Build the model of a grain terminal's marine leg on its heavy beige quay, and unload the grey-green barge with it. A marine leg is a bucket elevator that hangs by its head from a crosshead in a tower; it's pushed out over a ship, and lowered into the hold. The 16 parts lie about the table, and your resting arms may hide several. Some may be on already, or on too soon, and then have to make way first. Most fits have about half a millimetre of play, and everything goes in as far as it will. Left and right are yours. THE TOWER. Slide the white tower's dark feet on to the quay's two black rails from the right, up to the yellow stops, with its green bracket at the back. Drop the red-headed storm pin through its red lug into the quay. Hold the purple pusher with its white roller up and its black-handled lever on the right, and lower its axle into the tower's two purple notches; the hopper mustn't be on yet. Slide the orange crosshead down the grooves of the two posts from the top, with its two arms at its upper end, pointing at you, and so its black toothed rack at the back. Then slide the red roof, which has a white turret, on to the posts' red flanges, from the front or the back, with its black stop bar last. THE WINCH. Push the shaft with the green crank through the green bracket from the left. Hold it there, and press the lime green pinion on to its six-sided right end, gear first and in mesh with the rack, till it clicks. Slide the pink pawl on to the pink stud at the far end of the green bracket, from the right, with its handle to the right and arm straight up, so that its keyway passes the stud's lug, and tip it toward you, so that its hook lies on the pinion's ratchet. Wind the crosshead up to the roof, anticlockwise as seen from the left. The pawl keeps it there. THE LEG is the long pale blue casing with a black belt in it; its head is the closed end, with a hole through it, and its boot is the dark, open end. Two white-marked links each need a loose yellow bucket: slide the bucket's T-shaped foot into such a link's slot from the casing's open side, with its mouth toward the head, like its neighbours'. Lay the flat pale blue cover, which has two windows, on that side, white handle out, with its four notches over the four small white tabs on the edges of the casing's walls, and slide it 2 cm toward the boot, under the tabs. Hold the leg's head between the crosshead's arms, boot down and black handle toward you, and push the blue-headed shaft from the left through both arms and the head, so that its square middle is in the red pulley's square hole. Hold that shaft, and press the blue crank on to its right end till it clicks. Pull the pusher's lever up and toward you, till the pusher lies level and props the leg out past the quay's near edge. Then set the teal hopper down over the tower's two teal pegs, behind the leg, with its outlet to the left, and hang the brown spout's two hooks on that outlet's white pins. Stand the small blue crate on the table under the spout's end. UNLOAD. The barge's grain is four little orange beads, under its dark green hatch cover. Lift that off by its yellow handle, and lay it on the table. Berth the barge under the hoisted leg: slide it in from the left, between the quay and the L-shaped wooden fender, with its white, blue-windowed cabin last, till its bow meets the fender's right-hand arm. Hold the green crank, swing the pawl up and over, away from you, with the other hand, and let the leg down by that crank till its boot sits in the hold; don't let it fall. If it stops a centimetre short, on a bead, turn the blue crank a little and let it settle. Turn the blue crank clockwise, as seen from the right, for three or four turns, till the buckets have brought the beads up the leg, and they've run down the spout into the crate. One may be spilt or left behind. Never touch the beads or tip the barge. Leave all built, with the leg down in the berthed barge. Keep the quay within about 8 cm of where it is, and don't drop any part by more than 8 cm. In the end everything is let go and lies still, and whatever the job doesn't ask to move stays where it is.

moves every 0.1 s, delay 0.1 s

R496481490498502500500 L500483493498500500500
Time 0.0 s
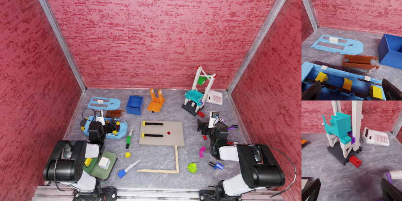C549 R586688382502532595600498498098 L430693383502534594600490501097

R492462480496503499500 L499466486496501500500
R485456472494506498500 L499460483493502501500
R483463470491509498500 L498465485489502501500
R483487468483513498500 L496486484482503502500
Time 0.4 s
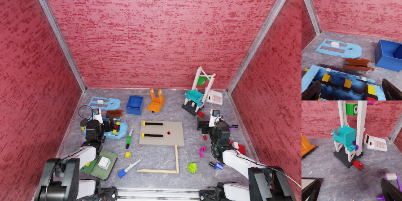C549 R582677378502529596600497499098 L430684380502534594599490501097

R495508474481513497500 L497507484481503502500
R500509469479511497500 L498506480479504502500
R501504464479508497500 L499496479479504502500
R498496465482505499500 L498486482483504502500
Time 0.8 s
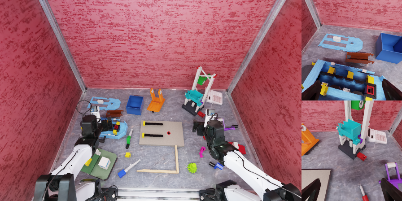C549 R573672370507543590600495494098 L428679376503549587600492501097

R499488463480502500500 L497478479482505502500
R505488461476502500500 L497482473478505502500
R506487456472500501500 L497481469474506502500
R503486452470498502500 L498481466473507502500
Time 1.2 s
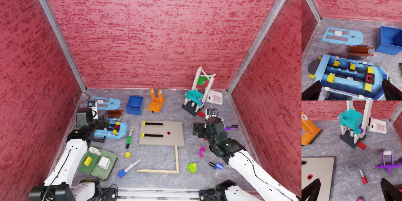C549 R571666362507558581600495495098 L427670373504562578600495499097

R502490448468497503500 L498484463471507502500
R502492446467497502500 L498489461469507502500
R503501458474498501500 L500498467475505501500
R504507469481499500500 L501503474483504500500
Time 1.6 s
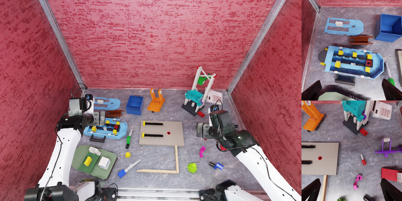C549 R570658353501575566600498500098 L425661367505578563600497495097

R505511479488500500500 L502508480489502499500
R504506487493501500500 L501504488494502499500
R502501492496501500500 L501499494
R502500495 L500498497
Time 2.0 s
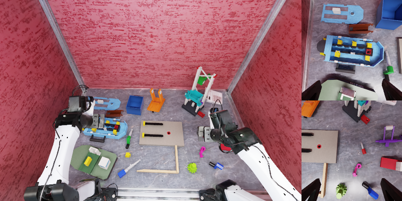C549 R571660348501583556600498502098 L425662362506584553600497494097

R502498497 L500497499
R501497499 L500496500
R500497500 L501496501
L501497501
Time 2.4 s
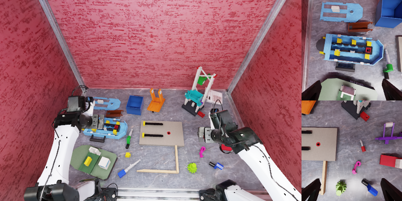C549 R571660347501584555600498501098 L425662361507585552600496493097

hold
hold
hold
R499502516504505499495
R498505531507509497495
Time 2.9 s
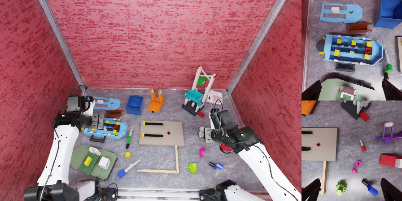C549 R571660347501584554600498500097 L425662362507585553600496493097

R498505539510512496500
R497505546513514496500
R498503548515516496500
R500503546514516496500
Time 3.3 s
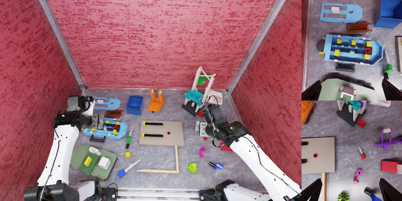C549 R570663357510581558599495491093 L425662362507585553600496493097

R500504547514516495500
R501502548515517495500
R500498546516516495500
R499495548517516496500
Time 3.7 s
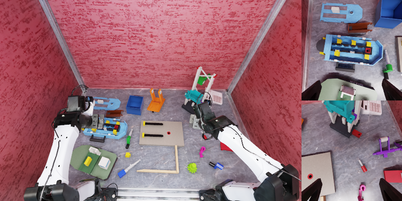C549 R569668370523575562597491476093 L425662362507585553600496493097

R499493549518517496500
R500493547517516496500
R500496547517517495500
R500497546516517495500
